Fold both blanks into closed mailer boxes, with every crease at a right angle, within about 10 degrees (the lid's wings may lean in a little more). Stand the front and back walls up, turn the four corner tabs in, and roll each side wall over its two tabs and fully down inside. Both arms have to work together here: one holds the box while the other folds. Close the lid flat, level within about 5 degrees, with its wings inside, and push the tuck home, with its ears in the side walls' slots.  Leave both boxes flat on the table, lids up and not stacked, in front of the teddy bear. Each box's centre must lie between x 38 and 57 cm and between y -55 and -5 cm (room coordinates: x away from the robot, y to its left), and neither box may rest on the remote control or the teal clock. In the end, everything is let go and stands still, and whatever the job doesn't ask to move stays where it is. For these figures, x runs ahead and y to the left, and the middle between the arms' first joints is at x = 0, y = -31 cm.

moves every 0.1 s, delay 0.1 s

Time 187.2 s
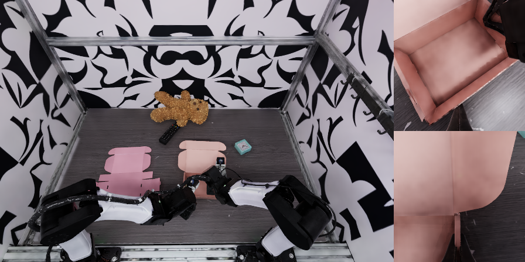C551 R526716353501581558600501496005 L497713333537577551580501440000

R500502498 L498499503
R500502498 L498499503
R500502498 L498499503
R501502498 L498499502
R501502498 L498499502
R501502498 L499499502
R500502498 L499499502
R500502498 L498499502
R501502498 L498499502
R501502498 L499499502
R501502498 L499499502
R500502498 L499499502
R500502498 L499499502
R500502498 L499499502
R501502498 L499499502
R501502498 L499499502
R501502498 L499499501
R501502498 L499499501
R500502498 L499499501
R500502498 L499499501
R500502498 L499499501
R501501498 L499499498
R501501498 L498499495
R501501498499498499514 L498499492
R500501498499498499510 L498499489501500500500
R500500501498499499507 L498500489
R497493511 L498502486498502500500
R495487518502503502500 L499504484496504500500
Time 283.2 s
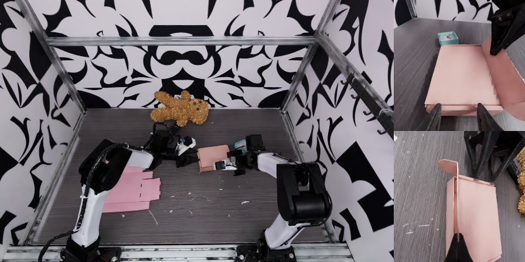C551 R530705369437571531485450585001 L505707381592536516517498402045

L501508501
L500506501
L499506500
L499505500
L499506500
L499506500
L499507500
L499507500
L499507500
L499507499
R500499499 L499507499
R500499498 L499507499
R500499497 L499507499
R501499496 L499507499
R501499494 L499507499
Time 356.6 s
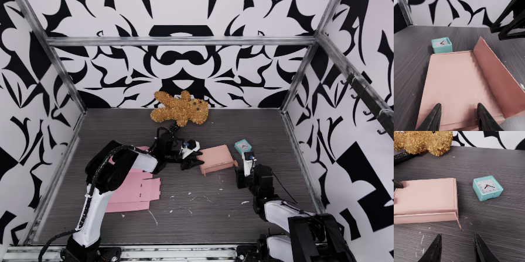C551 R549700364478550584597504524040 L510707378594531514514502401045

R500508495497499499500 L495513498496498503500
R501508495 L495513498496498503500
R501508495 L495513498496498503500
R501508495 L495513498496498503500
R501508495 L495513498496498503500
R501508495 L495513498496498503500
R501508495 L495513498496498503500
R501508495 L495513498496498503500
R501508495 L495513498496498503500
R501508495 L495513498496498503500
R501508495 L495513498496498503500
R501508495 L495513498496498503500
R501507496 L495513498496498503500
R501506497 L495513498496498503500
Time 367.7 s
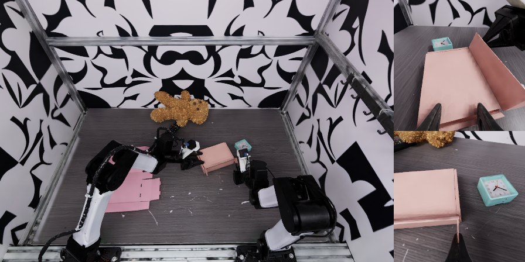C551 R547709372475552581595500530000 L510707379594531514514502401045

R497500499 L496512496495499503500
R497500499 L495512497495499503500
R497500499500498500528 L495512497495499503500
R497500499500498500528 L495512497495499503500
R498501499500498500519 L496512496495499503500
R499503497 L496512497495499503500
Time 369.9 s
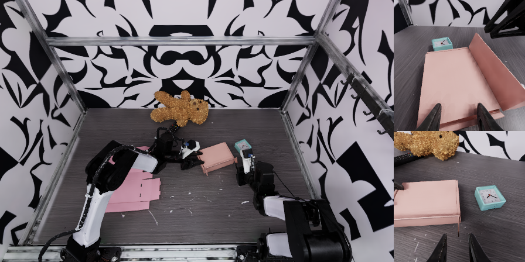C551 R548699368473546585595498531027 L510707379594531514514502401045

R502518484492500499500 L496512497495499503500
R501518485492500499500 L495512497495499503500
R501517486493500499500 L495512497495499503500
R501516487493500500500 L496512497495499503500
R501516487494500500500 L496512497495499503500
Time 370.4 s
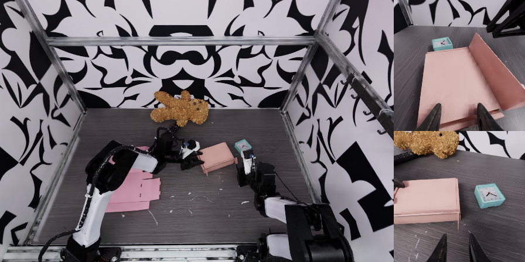C551 R549700367473547584595499532027 L510707379594531514514502401045

R501516487494500499500 L496512497495499503500
R501516487494500499500 L495512497495499503500
R501515488494500499500 L495512497495499503500
R501515488494500499500 L495512497495499503500
R501515488494500499500 L496512497495499503500
R501515488494500499500 L496512496495499503500
R501514488494500499500 L496512496495499503500
R501514488494500499500 L495512497495499503500
R501513489495500500500 L495512497495499503500
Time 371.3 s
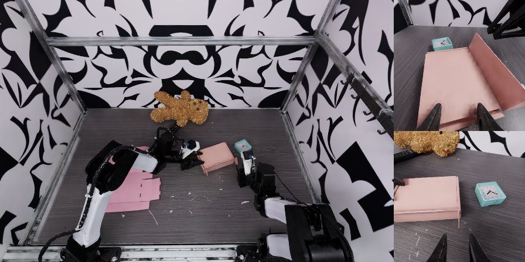C551 R549701366473549583595499532027 L510707379594531514514502401045

R501511491496500500500 L495512497495499503500
R501510492496500500500 L496512496495499503500
R501509493496500500500 L496512496495499503500
R501508493496500500500 L496512497495499503500
R501509493496500500500 L495512497495499503500
R501508493496500500500 L495512497495499503500
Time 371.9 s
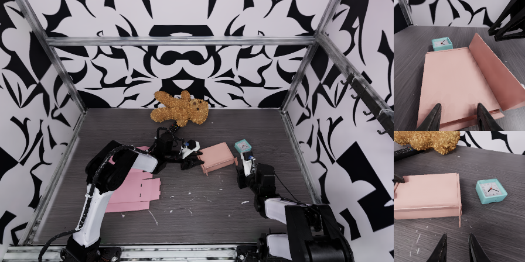C551 R549702365472550582595499532027 L510707379594531514514502401045

R501508493497500500500 L495512497495499503500
R501508493497500500500 L496512497495499503500
R501508494497500500500 L496512497495499503500
R501508494497500500500 L496512497495499503500
R501507494497500500500 L496512497495499503500
R501508494497500500500 L498511498495499503500
R501508494497500500500 L499510498495499503500
R501508494497500500500 L499510499495499503500
R501508494497500499500 L500509499495499503500
R501508494497500499500 L501508500496499502500
R501507494497500500500 L501509500496499502500
R501507494497501500500 L500509499496499502500
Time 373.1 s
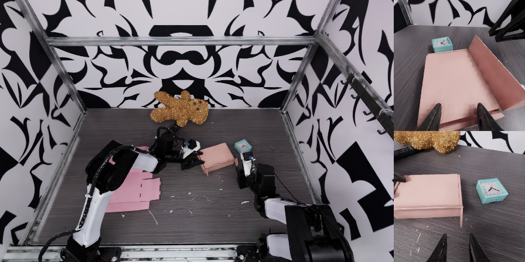C551 R549702365472550582595499532027 L511707379594531514514502401045

R501507494497501500500 L499509499496499502500
R501507494497500500500 L499509499496499502500
R501507494 L499509499496499502500
R501507494 L499509499496499502500
R501507494 L499509499496499502500
R501507494 L499509499496499502500
R501507495 L499509499496499502500
R500505496 L499509499496499502500
R500503497 L499509499496499502500
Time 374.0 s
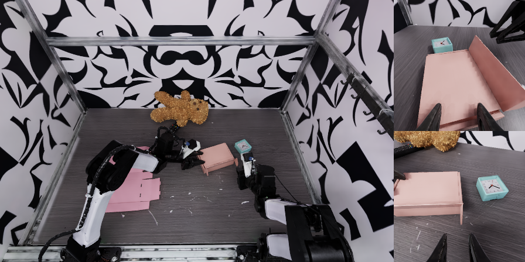C551 R549703364472551581595500532027 L511707379594531514514502401045

R500503498 L499509499496499502500
R500502498 L499509499496499502500
R500502498 L499509499496499502500
R500502498 L499509499496499502500
R500502498 L499509499496498502500
R500502498 L499509499496499502500
R500502498 L499509499496499502500
R500501498 L499509499496499502500
L499509499496499502500
L499509499496499502500
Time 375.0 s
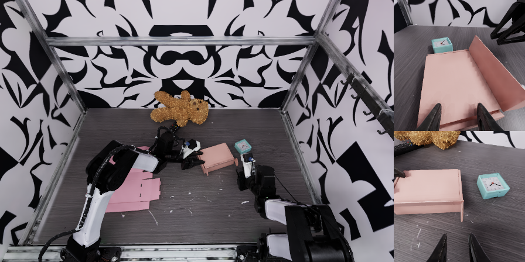C551 R549704364472552581595500532027 L511707379594531514514502401045

L499509499496499502500
L499509499496499502500
L499509499496498502500
L499509499496499502500
L499509499496499502500
L500509499496499502500
L501509500496499502500
L502509500496499502500
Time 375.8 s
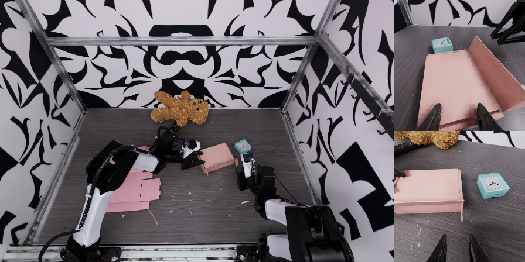C551 R549704363472552581595500532027 L511707379594531514514502401045

L502509500496498502500
L502509500495498503500
L502509501495498503500
L502509500495498502500
L501509500496498502500
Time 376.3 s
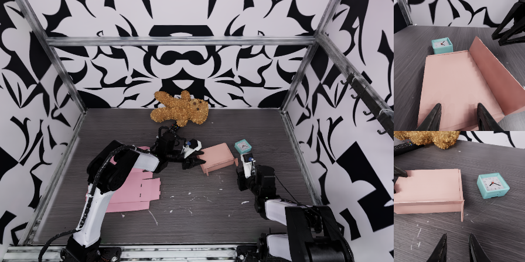C551 R549704363472552581595500532027 L512707379594531514514502401045

L501509500496499502500
L501509500496499502500
L501509500496499502500
L500509499496498502500
L500509499496498502500
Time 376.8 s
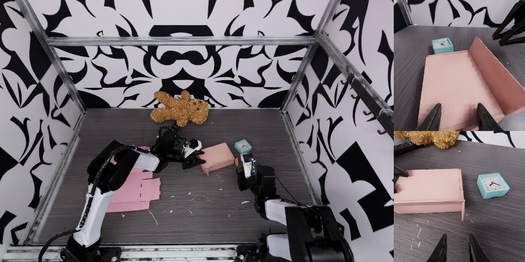C551 R549704363472552581595500532027 L512707380594531514514502401045

L500509499496498502500
L500509499496498502500
L500509499496498502500
L500509499496498502500
L500509499496498502500
R493488503495498497472 L499509498496498502500
R486475505490495495472 L498509498496498502500
R486473507490495495490 L498509498496498502500
R480478506486494494500 L498509498496498502500
R477495499478493492500 L498509498496498502500
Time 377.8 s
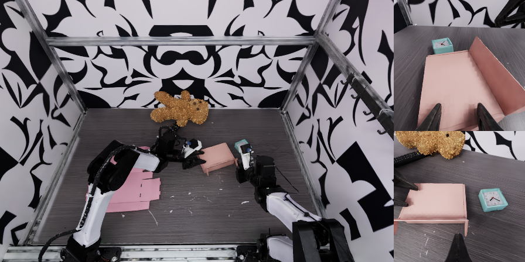C551 R545692368470554578593499537000 L512707380594531514514502401045

R468501501475492491500 L498509498496499502500
R464501505476492491500 L498509498496498502500
R475509501480495492500 L498509498496498502500
R479521503480495491500 L498509498496498502500
R480527508480495491500 L498509498496499502500
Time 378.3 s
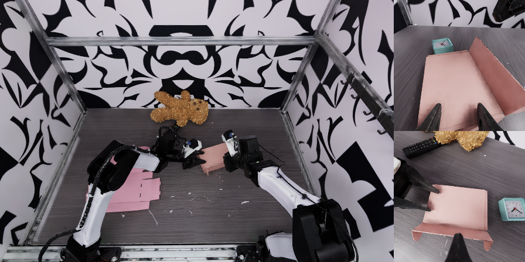C551 R532690371467573560588501548000 L512707380594531514514502401045

R484521509485496492500 L498509498496498502500
R490512503491497495500 L498509498496498502500
R499509496496499497500 L498509498496498502500
R500510496498499497500 L498509498496499502500
R500513497 L498509498496498502500
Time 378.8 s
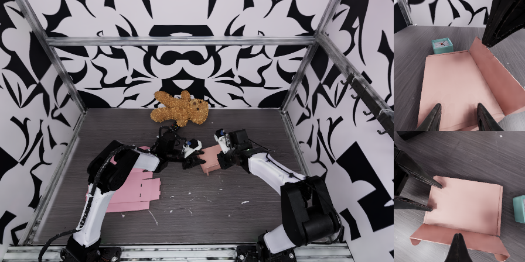C551 R528696373468581549586503551000 L512707380594531514514502401045

R500517496 L498509498496498502500
R501518493500500499500 L498509498496498502500
R502517491 L498509498496498502500
R503514489502500500500 L498509498496498502500
R503508490504500501500 L498509498496498502500
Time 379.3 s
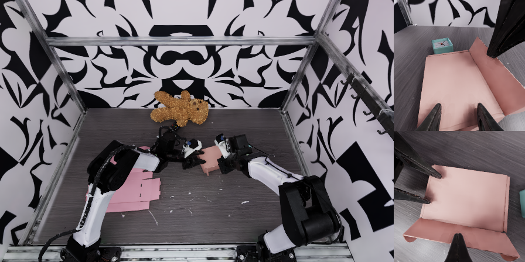C551 R529703369469583547586503551000 L512707380594531514514502401045

R501501495504500501500 L498509498496498502500
R498498499504500501500 L498509498496498502500
R497498502504499501500 L498509498496498502500
R498501499 L498509498496499502500
R499502497 L498509498496499502500
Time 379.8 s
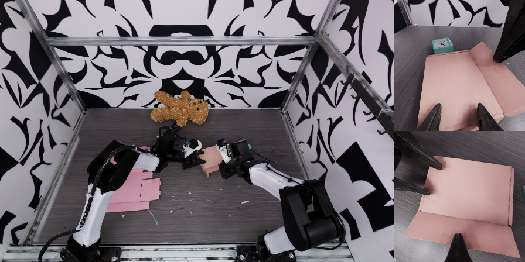C551 R530704366468581549586502551000 L512707380594531514514502401045

R499501498 L498509498496498502500
R499501499 L498509498496498502500
R499502499 L498509498496498502500
R499503498 L498509498496499502500
R499503498 L498509498496499502500
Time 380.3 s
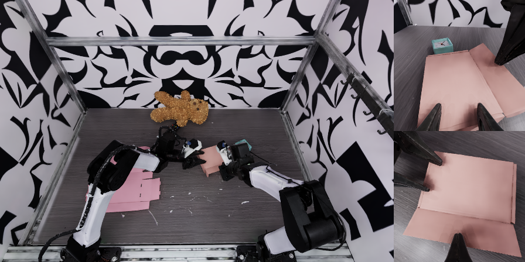C551 R530706366468581550586502551000 L512707380594531514514502401045

R499503499 L498509498496498502500
R499503500 L498509498496498502500
R499503500 L498509498496498502500
R498503499 L498509498496498502500
R499502499 L498509498496499502500
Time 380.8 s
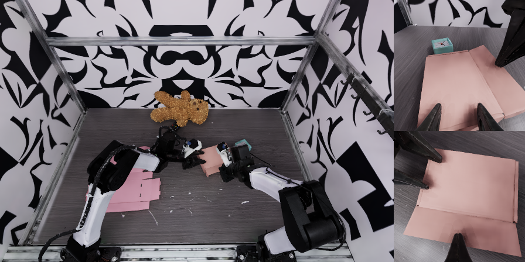C551 R531707365468580550586502552000 L512707380594531514514502401045

R498502500 L498509498496498502500
R498501500 L498509498496498502500
R498501500 L498509498496498502500
R499502500 L498509498496499502500
R499502499 L498509498496498502500
R499502500 L498509498496498502500
R499502499 L498509498496498502500
R499501499 L498509498496498502500
R499502499 L498509498496499502500
R499502500 L498509498496499502500
R498502499 L498509498496498502500
R498501499 L498509498496498502500
R499502500 L498509498496498502500
R499502499 L498509498496498502500
R499501500 L498509498496498502500
R498502499 L498509498496498502500
R499502499 L498509498496498502500
R499501500 L498509498496498502500
R499501500 L498509498496498502500
R498501500 L498509498496499502500
R499502499 L498509498496498502500
R499502499 L498509498496498502500
R499501500 L498509498496498502500
R499501500 L498509498496499502500
R498501500 L498509498496498502500
R498503500 L498509498496498502500
R498505500 L498509498496498502500
R498507500 L498509498496498502500
R498509499 L498509498496499502500
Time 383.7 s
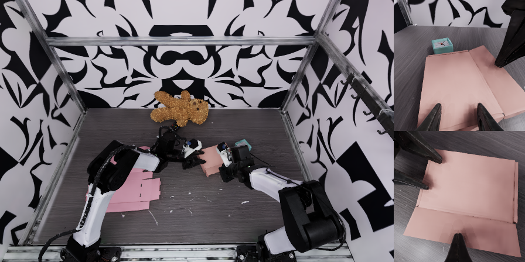C551 R530707365468579551586502552000 L512707380594531514514502401045

R498511499 L498509498496498502500
R498511500 L498509498496498502500
R498512500 L498509498496498502500
R498511500 L498509498496498502500
R498512500 L498509498496498502500
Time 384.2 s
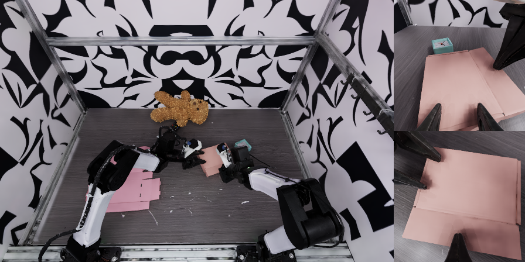C551 R530709366468579551586502552000 L512707380594531514514502401045

R498511500 L498509498496498502500
R498511501 L498509498496498502500
R498511501 L498509498496498502500
R498510500 L498509498496498502500
R498508499 L498509498496498502500
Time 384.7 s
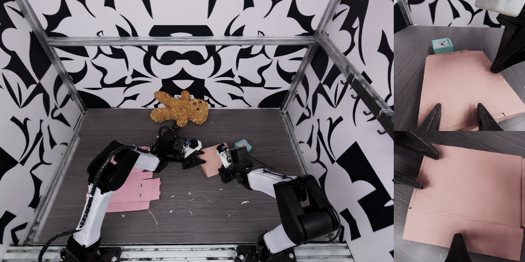C551 R530711366468579551586502552000 L512707380594531514514502401045

R498506499 L498509498496498502500
R498506499 L498509498496498502500
R498506498 L498509498496498502500
R498506498 L498509498496498502500
R498507498 L498509498496499502500
R498506498 L498509498496498502500
R498506498 L498509498496498502500
R498507498 L498509498496499502500
R499507498 L498509498496499502500
R499507498 L498509498496498502500
R498507498 L498509498496498502500
R499507498 L498509498496498502500
R498507498 L498509498496499502500
R498506498 L498509498496498502500
R499506498 L498509498496498502500
R499507498 L498509498496498502500
R499507498 L498509498496498502500
R499507498 L498509498496499502500
R498506498 L498509498496498502500
R498506498 L498509498496498502500
R499506498 L498509498496498502500
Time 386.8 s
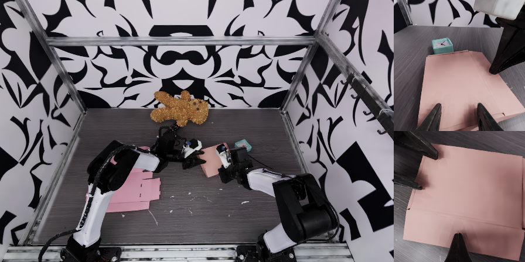C551 R530711367468579551586502552000 L512707380594531514514502401045

R499505498 L498509498496499502500
R498505498 L498509498496499502500
R498504498 L498509498496498502500
R499504498 L498509498496498502500
R499504498 L497509498496498502500
R499504498 L497509497496498502500
R499504498 L496509497496499502500
R499504498 L495509497496498502500
R499504498 L495509497496498502500
R499504498 L495509497496499502500
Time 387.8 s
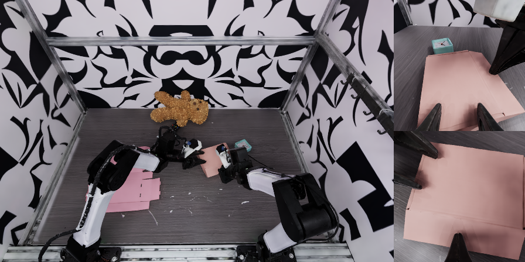C551 R530712366468580551586502552000 L512707380594531514514502401045

R499503498 L495509497495499502500
R499502499 L495509497495499502500
L496509496495499502500
L496509496495499502500
L496509496495499502500
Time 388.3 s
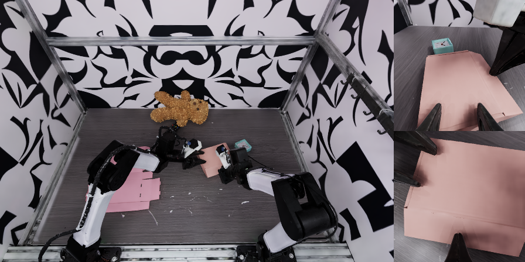C551 R530713366468580551586502552000 L512707379594531514514502401045

L496509496495499502500
L496509496495499502500
L495509497495499502500
L495509497495499502500
L495509497495499502500
L496509496495499502500
L496509495495499502500
L495509495495499502500
L494509495495499502500
L493509495495499502500
R499501501 L494509494495499502500
R499502502 L494509494495499502500
R498503502 L494509494495499503500
R498503503 L494509494495499503500
R498502504 L494509494495499503500
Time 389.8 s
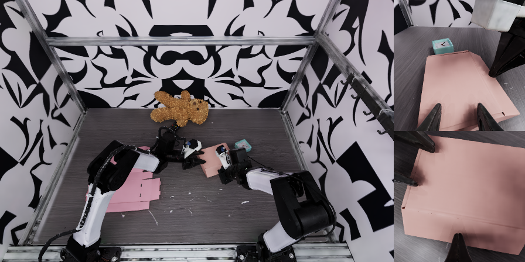C551 R530714366468580550586502552000 L512707379594531515514503401045

R497502505 L494509494495499503500
R497501505 L494509494495499503500
R497500506 L494509494495499503500
R497499507 L494509494495499503500
R496498507 L494509495495499503500
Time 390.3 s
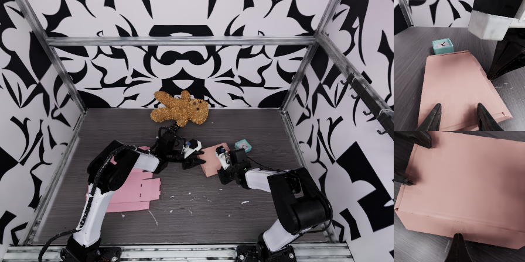C551 R530716367468581549586502552000 L512707379594531515514503401045

R496497508 L494509495495499503500
R496496510 L494509495495499503500
R496495509 L494509494495499503500
R496493509 L494509494495499503500
R496492509 L494510494494499503500
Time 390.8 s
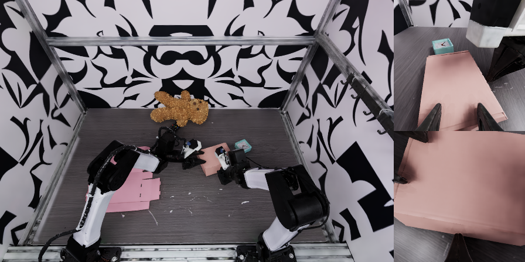C551 R530718367468581549586502552000 L512707379594531515514503401045

R496492509 L494509495494499503500
R496492509 L494509495494499503500
R496492509 L494509494494499503500
R496492509 L494509494495499503500
R496493507 L494509494494499503500
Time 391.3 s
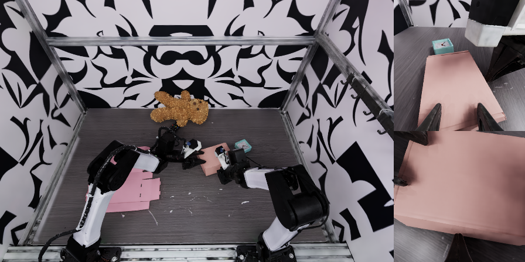C551 R529717368468581550586502552000 L512707379594531515514503401045

R498496504 L494509495495499503500
L494509495495499503500
L494509494494499503500
L494509494494499503500
R499500501501500501500 L494509494494499503500
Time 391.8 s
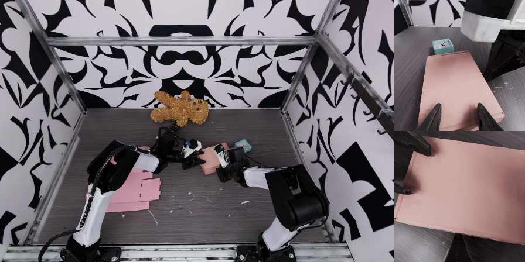C551 R529716369468580550585502552000 L512707379594531515515503401045

R497500503503500502500 L494509494495499503500
R496501504505500503500 L494509494495499503500
R495502503506500503500 L494509494494499503500
R495502502505500503500 L494509495494499503500
R495500502504500503500 L494509495495499503500
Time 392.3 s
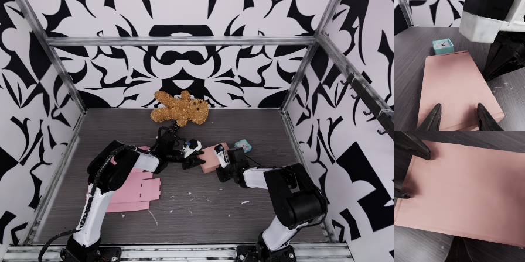C551 R528717370466578553585501552000 L512707379594530515515503401045

R496499503503500502500 L494509494495499503500
R496498503503500502500 L495509494495499503500
R496498504503500502500 L494509494495499503500
R496498504503500502500 L494509495495499503500
R496497505503500502500 L494509495495499503500
